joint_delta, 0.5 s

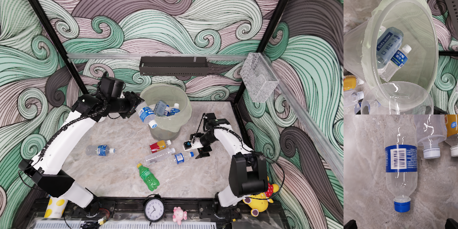R joints 8 91 66 -64 -28 -103, 265 -189 121, -2 46 -89, 93 33 15, 88. L joints -29 91 110 -59 3 -69, 362 85 365, 64 -43 -64, 32 -61 72, 59. Camera -127 -71 879, 64 0 -76, 1 -100 0

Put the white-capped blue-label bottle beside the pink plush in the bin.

R533520452583503535499 L538662679570580563493
